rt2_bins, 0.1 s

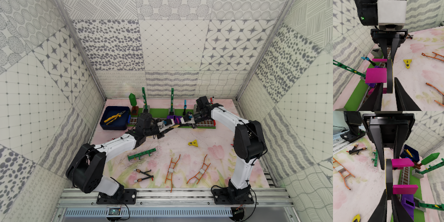R 345 -37 177, -10 87 -48, 89 30 36, 10. L 320 19 196, 42 -84 -35, -89 -30 -35, 24. Camera -135 44 878, 64 0 -76, 0 -100 0

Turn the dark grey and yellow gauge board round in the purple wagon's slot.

0 128 128 128 128 128 128 255 128 129 128 128 128 128 188
